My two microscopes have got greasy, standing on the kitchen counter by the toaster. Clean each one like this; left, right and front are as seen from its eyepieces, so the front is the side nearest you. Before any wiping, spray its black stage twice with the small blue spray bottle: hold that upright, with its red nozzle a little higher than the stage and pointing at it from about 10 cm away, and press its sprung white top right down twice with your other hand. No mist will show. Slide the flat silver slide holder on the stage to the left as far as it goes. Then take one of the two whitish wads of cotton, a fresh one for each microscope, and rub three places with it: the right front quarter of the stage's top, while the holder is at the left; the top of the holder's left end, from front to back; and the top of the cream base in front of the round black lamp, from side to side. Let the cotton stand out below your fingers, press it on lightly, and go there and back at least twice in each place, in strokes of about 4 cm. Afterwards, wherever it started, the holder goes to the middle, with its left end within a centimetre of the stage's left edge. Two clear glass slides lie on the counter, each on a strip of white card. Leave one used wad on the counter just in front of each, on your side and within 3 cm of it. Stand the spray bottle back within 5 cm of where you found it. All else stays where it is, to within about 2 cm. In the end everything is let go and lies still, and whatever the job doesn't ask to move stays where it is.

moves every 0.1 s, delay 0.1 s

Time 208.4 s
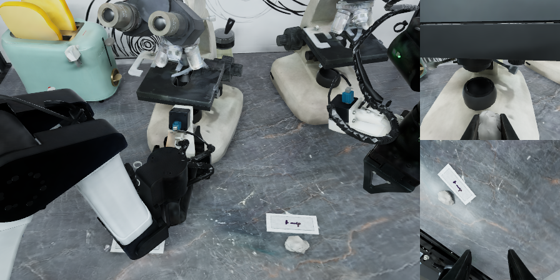C549 R561607321488599510568501573045 L489620363515506599599501485022

L467508504498498501500
L462508505497497501500
L462508505497496502500
L471509503496495503500
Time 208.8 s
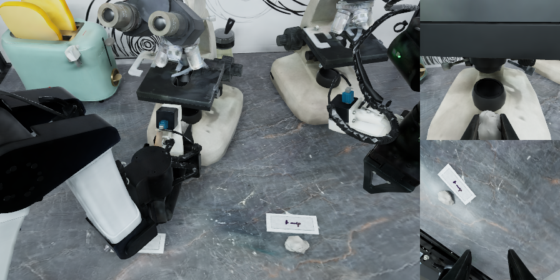C549 R561607321488599510568501573045 L484620364518505598598499482022

L477509501496495503500
L483509499496495503500
L485496498496495503500
L485484498496495504500
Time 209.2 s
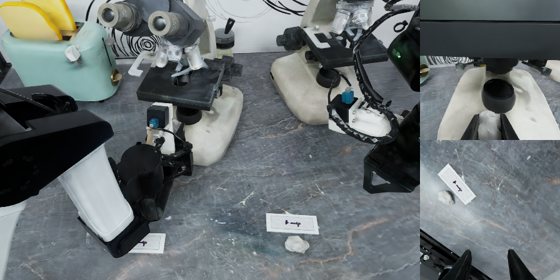C549 R561607321488599510568501573045 L481620365518505598598499482022

L485486498496495503500
L488488498498496502500
L492498497498497502500
L493502496498498502500
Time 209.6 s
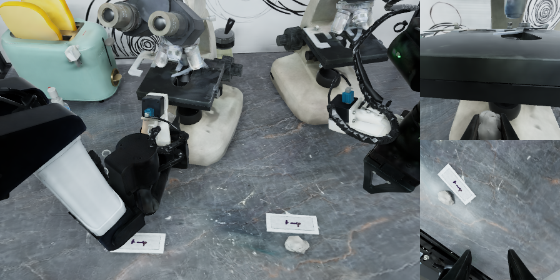C549 R561607321488599510568501573045 L479617365515508599599501485022

L493499496
L494497496
L495495497
L497493499
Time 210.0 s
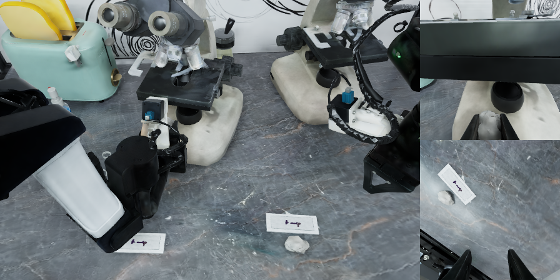C549 R561607321488599510568501573045 L478618365514510598599502485022

L499494500
L500497500
hold
hold
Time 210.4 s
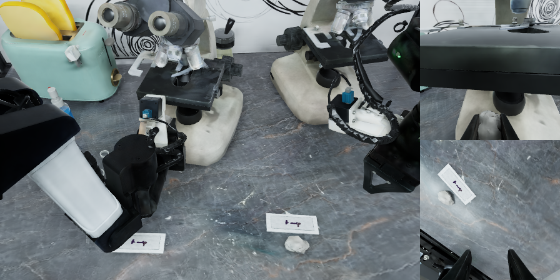C549 R561607321488599510568501573045 L477617365513509599599501487022

L499497485500495499500
L498495470500490499500
L498492458500486499500
L494478457498487495500
L483466462496486491500
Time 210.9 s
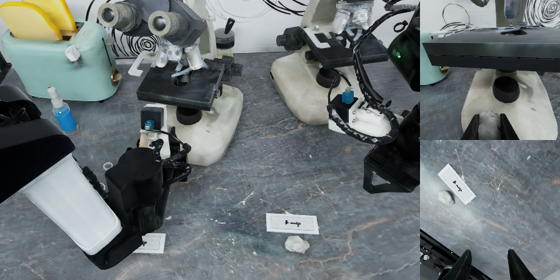C549 R561607321488599510568501573045 L478614355507509599600503493022

L473454478493492485500
L470452492490499482500
L467471502486506484500
L466491508483511486500
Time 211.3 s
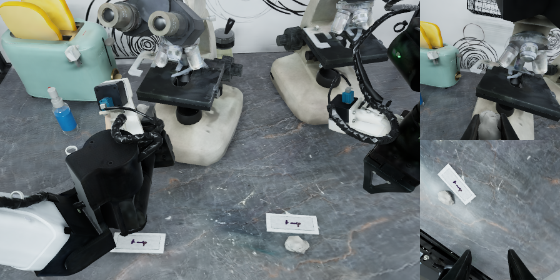C549 R561607321488599510568501573045 L469592348500505600598482501022

L471510510481515487500
L476518510481518487500
L487520507484518488500
L490517509486520486500
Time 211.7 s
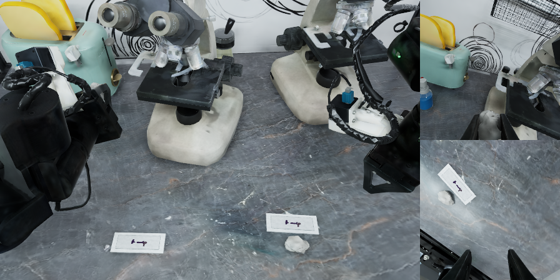C549 R561607321488599510568501573045 L452587353506514599595468499022

L490513512487521484500
L490508512489518485500
L499501521492520486500
L510495531495523488500
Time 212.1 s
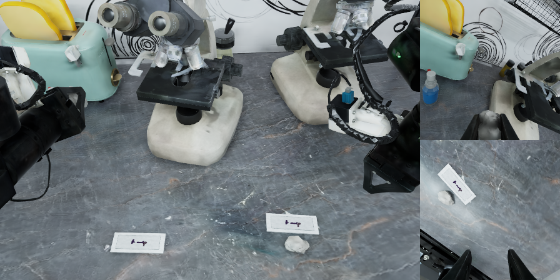C549 R561607321488599510568501573045 L442591357519524595589454494022

L512495535496523489500
L516493537499521492500
L522489535502520494500
L523487535503519495500
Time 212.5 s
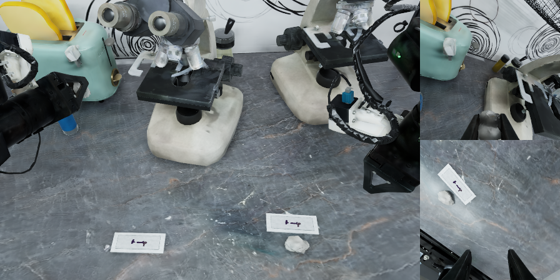C549 R561607321488599510568501573045 L442594367534529590584447485022

L518487529504515497500
L517488521504511498500
L519490516504508499500
L520492514504506499500
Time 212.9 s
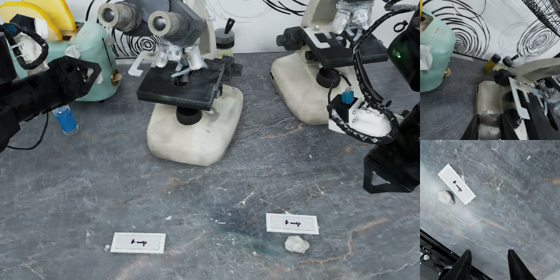C549 R561607321488599510568501573045 L445593375544528585580445477022

L519493513504505499500
L519493512504504499500
L516492512503503499500
L515491513503503499500
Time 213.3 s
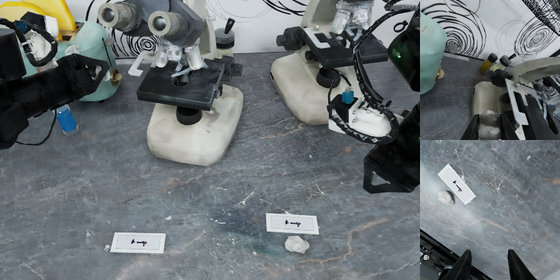C549 R561607321488599510568501573045 L449593377547527584579445473022

L514491513503502499500
L513494512503502499500
L511495510
L509495508
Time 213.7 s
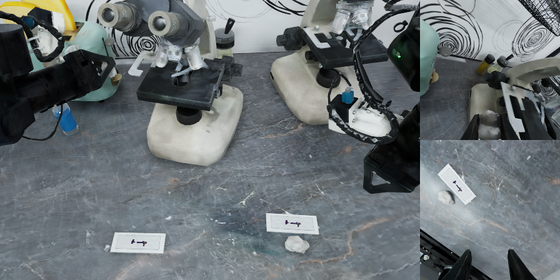C549 R561607321488599510568501573045 L451593379548527584579445472022

L508493508502502499500
L508493508502502499500
L508493508502502499500
L508495507
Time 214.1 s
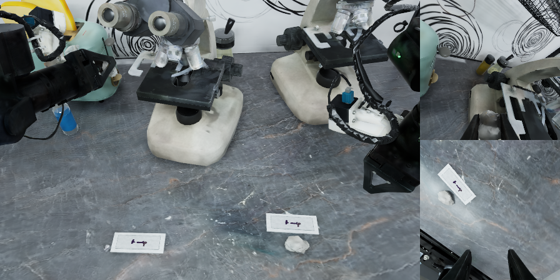C549 R561607321488599510568501573045 L451592379548526584579445472022

L506497505
L504498503
L501497502
L501497501
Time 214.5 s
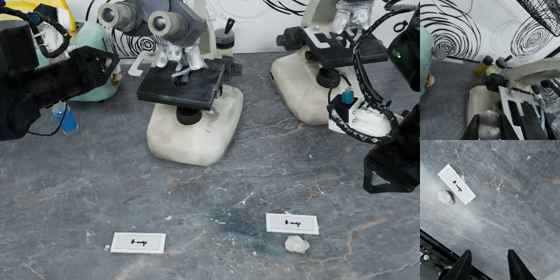C549 R561607321488599510568501573045 L453592381549526583579445471022

hold
hold
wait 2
L506500498
L513500496
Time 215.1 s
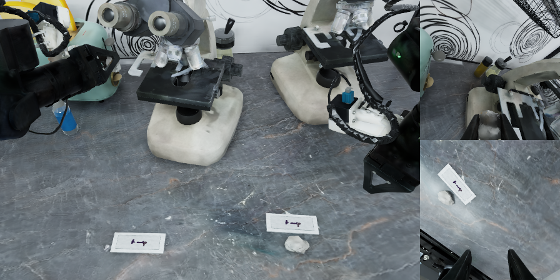C549 R561607321488599510568501573045 L453591381549525584578445471022

L518500495
L519500494
L515501494
L516503493
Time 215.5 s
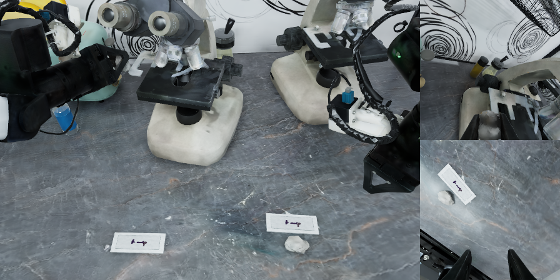C549 R561607321488599510568501573045 L458590381548524584579446470022

L517505491
L514507491497502500500
L510509492497501500500
L505509493497499500500
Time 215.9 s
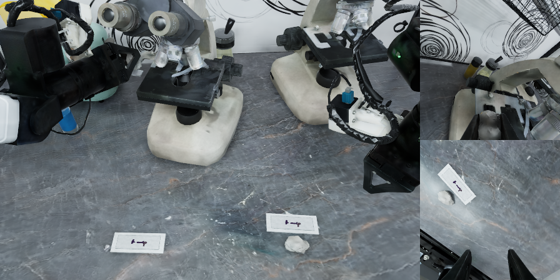C549 R561607321488599510568501573045 L464589380550522584578446468022

L505509493497499501500
L506509493497499501500
L504508494497499501500
L501508495497499501500
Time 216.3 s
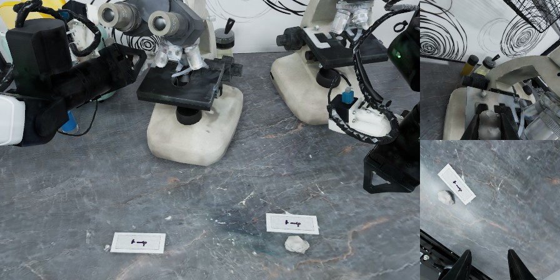C549 R561607321488599510568501573045 L467589379550522583577446468022

L498508496497499501500
L496508496497499501500
L497508496497499501500
L497508496497499501500
L497508496
L497508496
